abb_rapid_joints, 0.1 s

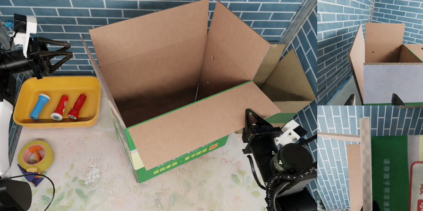R joints 12 47 63 -21 7 89, 299 -262 423, 99 9 -11, -11 -4 -99, 5. L joints 11 108 118 -8 81 -11, 456 220 488, 34 -94 0, -93 -34 16, 41. Camera -5 5 963, 52 -5 -85, -2 -100 4
T_ROB_R: MoveAbsJ [11.5,47.3,62.9,-21.4,6.6,88.7], vmax, fine, tool0;
T_ROB_R: g_MoveTo 4.7;
T_ROB_L: MoveAbsJ [10.9,107.7,118.1,-8.2,80.9,-11.2], vmax, fine, tool0;
T_ROB_L: g_MoveTo 41.0;

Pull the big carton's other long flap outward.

T_ROB_R: MoveAbsJ [-2.5,51.0,62.9,-17.5,-18.1,85.8], vmax, fine, tool0;
T_ROB_R: g_MoveTo 0.0;
T_ROB_L: MoveAbsJ [10.7,108.6,118.7,-8.2,81.9,-13.2], vmax, fine, tool0;
T_ROB_L: g_MoveTo 40.4;
